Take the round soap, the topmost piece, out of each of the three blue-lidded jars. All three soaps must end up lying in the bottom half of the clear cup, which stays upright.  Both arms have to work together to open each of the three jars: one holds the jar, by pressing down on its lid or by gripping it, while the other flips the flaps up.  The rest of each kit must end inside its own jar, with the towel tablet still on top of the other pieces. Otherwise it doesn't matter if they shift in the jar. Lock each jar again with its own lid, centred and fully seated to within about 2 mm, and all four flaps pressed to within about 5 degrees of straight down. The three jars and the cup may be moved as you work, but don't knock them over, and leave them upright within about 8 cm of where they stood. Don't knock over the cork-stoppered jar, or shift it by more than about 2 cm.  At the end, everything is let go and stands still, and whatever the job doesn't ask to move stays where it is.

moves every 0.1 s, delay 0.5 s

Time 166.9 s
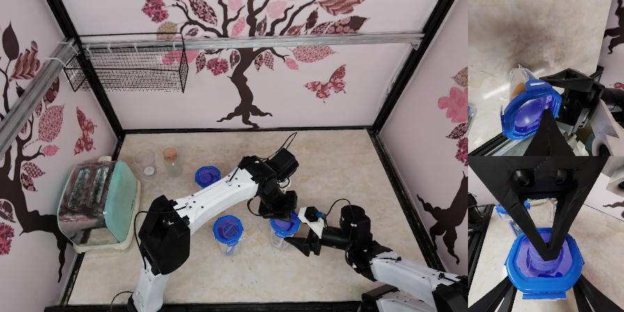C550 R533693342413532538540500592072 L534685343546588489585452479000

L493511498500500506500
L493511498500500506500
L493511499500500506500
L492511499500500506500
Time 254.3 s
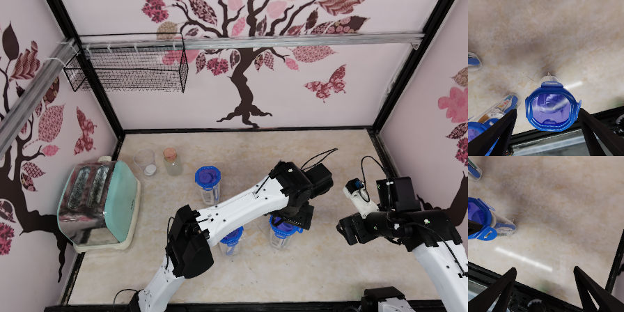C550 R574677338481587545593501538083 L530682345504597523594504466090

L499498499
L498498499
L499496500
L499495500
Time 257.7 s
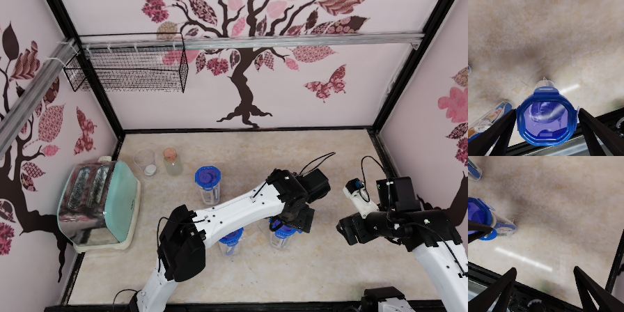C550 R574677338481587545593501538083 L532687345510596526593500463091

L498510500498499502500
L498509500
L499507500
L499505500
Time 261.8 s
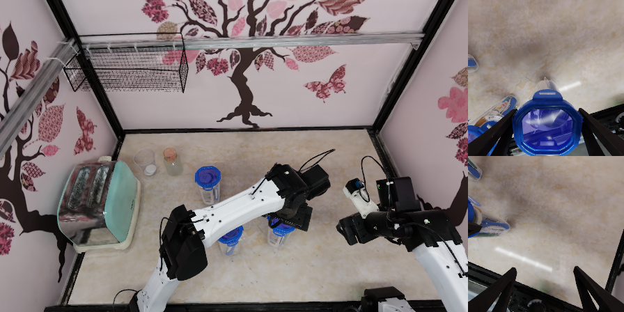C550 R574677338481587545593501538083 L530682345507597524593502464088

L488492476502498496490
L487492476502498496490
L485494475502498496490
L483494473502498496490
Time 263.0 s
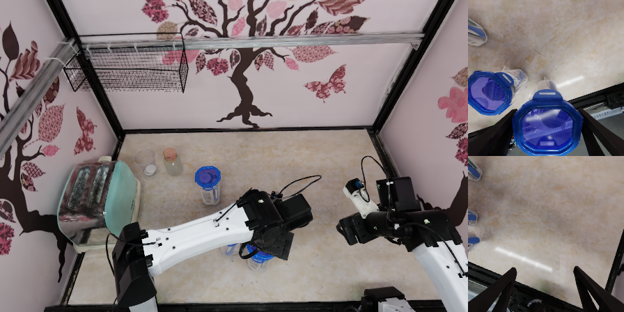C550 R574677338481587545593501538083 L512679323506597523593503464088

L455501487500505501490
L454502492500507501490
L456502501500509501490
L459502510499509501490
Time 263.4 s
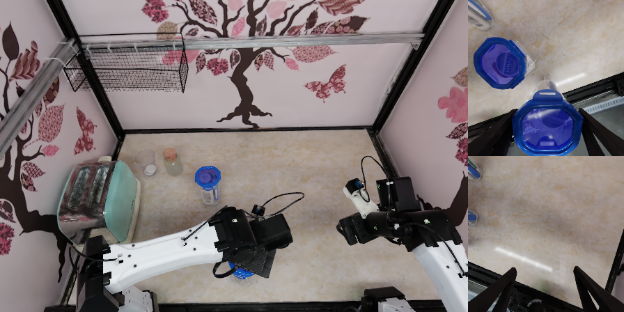C550 R574677338481587545593501538083 L500678314507597524593502463088

L465502520499508500490
L470502526499508499490
L476502532499507499490
L481502537500507498490
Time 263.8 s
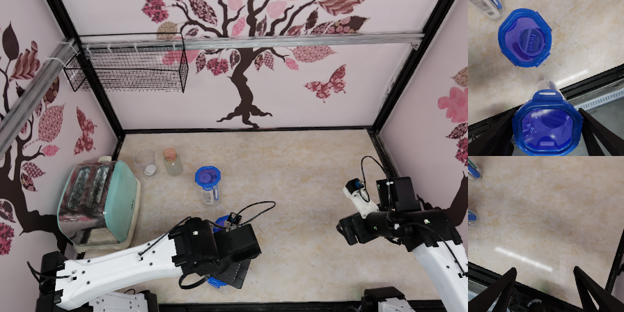C550 R574677338481587545593501538083 L485677310509596525592501460088

L488502541500506498490
L492502544501506497490
L497502546500505497490
L500498548501505496490
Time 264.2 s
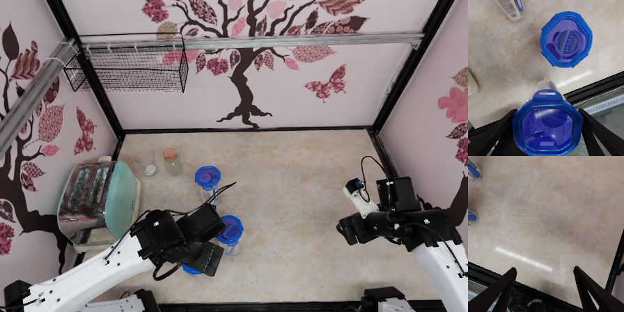C550 R574677338481587545593501538083 L470677318509596526592502461088

L505495549503505495490
L507494549504504495490
L508495546503504495490
L508495544503503495490
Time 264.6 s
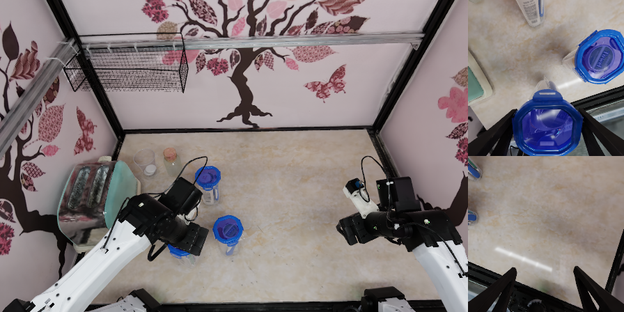C550 R574677338481587545593501538083 L460678329506597524593503464088

L509495541503503495490
L510496539503503495490
L511496536502503495490
L511497534502502495490
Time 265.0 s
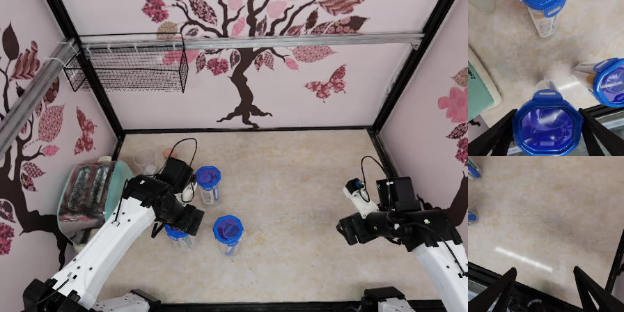C550 R574677338481587545593501538083 L457679342505597523594503465088

L511496531503502495490
L511496529504502495490
L512498527505502495490
L512501526506501495490
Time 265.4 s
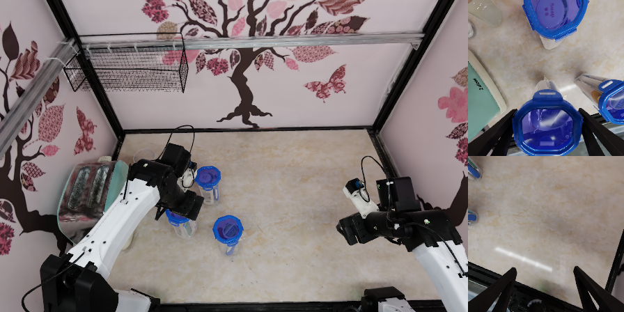C550 R574677338481587545593501538083 L456679352505597523594503465088

L512509521505501495490
L510517516504501495490
L508524508501501496490
L506528502498501497490
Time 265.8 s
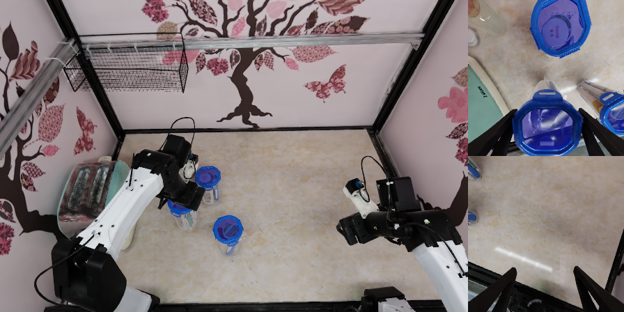C550 R574677338481587545593501538083 L457678358506597523594503465088

L507517504499501497490
L508508508501501496490
L509503510502501496490
L509503509502501496490
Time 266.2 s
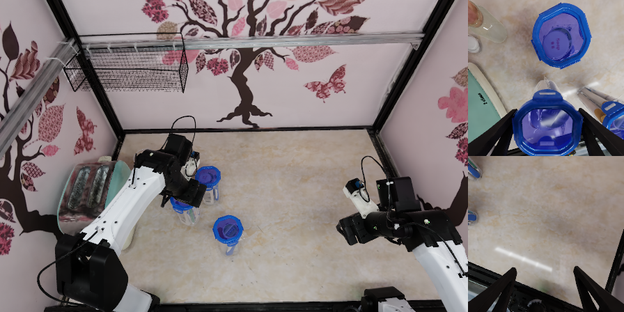C550 R574677338481587545593501538083 L458681361506596526594503465088

L508503508501501496490
L508503508501501496490
L507503506501501496490
L505503505
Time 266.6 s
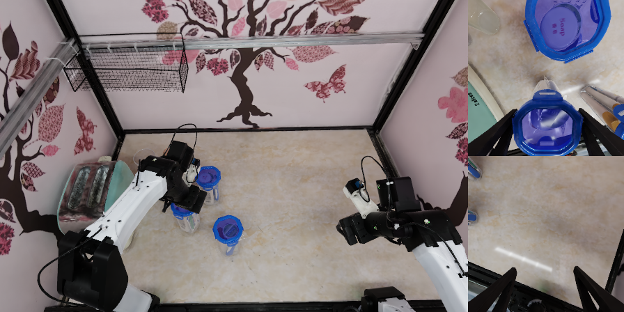C550 R574677338481587545593501538083 L457686360506597523594503465088

L503501502
hold
hold
L499502499
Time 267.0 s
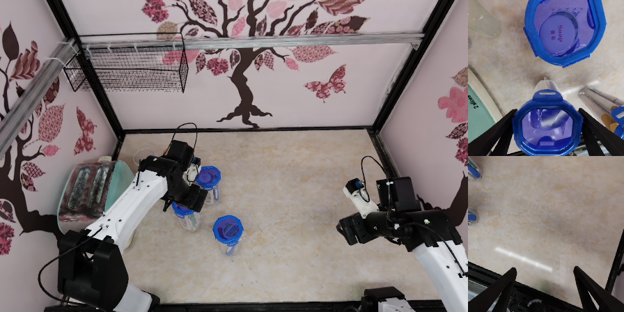C550 R574677338481587545593501538083 L458686361507597524594502465088

hold
hold
hold
hold
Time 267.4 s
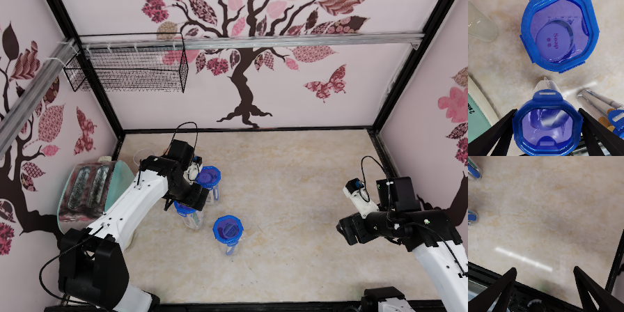C550 R574677338481587545593501538083 L459686362510596525593500464088

R494499497501494502500 L500501501
R487499495502489505500 L501503502
R483499492503486507500 L501505502
R481499490503484508500 L500506502
R480500489504484509500 L500507500
R480501488504483509500 L500507499
R479501488504483509500 L500504499500500500514
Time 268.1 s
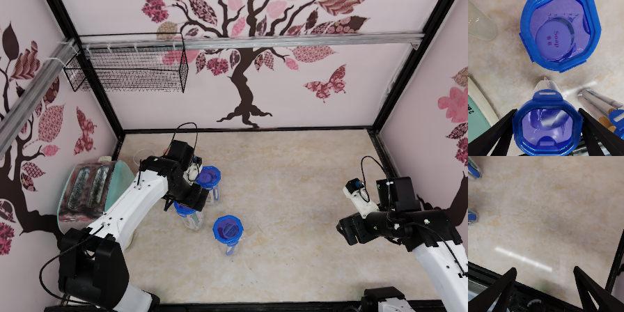C550 R574677338480587545592501539083 L459687362510596525593500464088

R479500488505483509500
R478500488506482509500 L499501498
R479500488507482509500 L498502495498500501500
R479499489507482509500 L497500491497500502500
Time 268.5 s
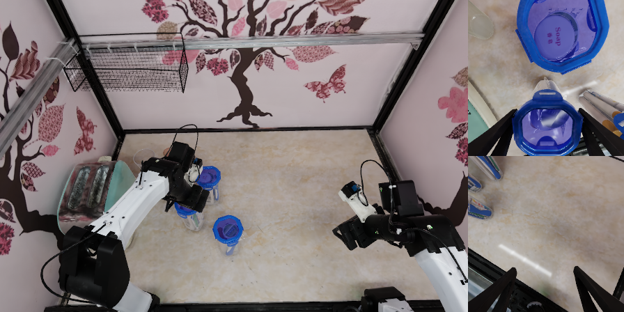C550 R569676335469584545586504551083 L459689362510597524593500464088

R479498490508482509500 L496497488495500502500
R478498490508482510500 L495489486494500503500
R478498489508483510500 L495481485494500503500
R479497489509483510500 L497469490496503502500
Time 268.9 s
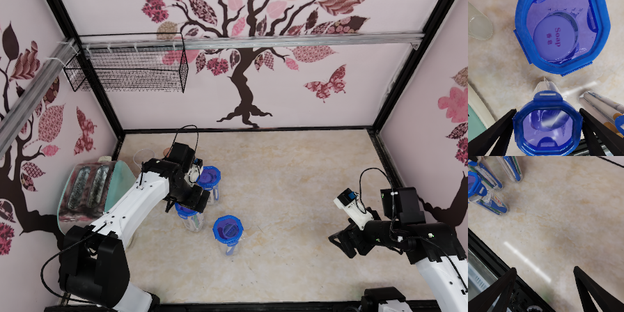C550 R564677332457580543577507563083 L459690362510596525593499464091

R479496489509483509500 L499464492497506502500
R480496489509483509500 L506470505495513503500
R480497489509483509500 L513480516492518504500
R480498488509483508500 L521494530490521504500
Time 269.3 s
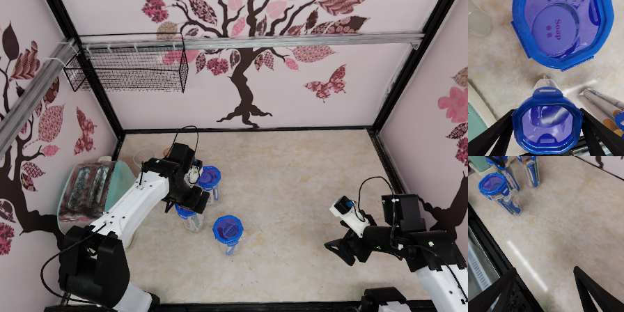C550 R559676329446574541566507575083 L459689361510597522593499464091

R481498487508484508500 L525502536489523504500
R484498488507486507500 L525503539493520503500
R487500489505489506500 L526501541497516501500
R490500492503492505500 L517502520497511501500
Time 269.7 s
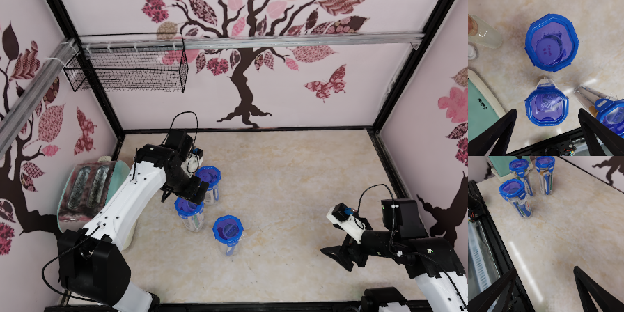C550 R555676326436567538555505583083 L460677364511596524591501458091

R492500494502494504500 L510502503496507501500
R494499496501496504500 L503502489494504501500
R495499496501496503500 L503501489495503501500
R495500496501496503500 L504501492496502500500
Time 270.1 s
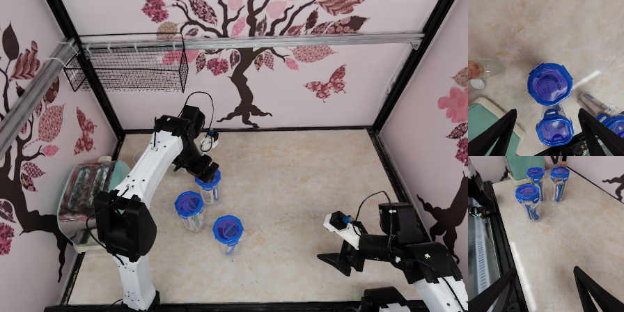C550 R551676323429562535545501590083 L468676382512598519581501442091

R495500496501496503500 L503503492496501500500
R496500496500497503500 L503502494497501500500
R497499497 L502502496
R499499499 L501502498
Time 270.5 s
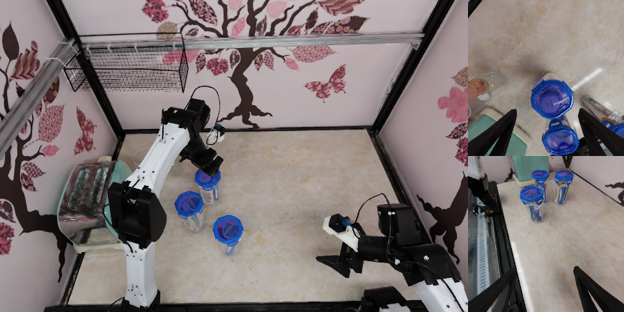C550 R550676323427560533542500591083 L470676387513598518577502437091

hold
hold
hold
hold
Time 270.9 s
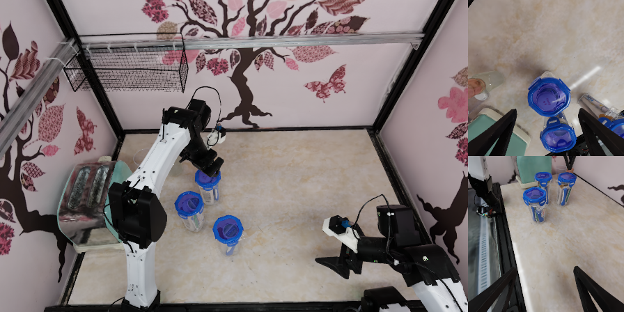C550 R549676322425558532539500592083 L471676385513598515577500436091

L502506504502501500500
L503511508504502499500
L502518503502502500500
L500519497500502500500
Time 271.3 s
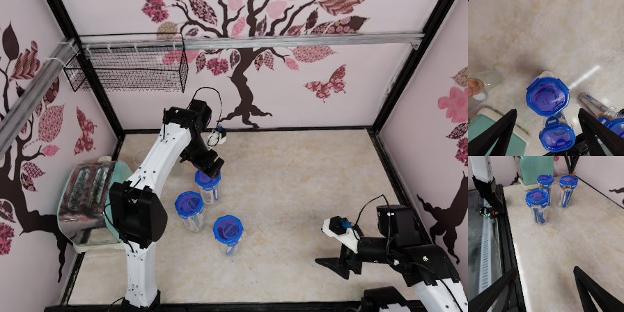C550 R549676321424557531538500593083 L471676385513598515576499436091

L500509497
hold
L501491502504501499500
L501490501504501499500
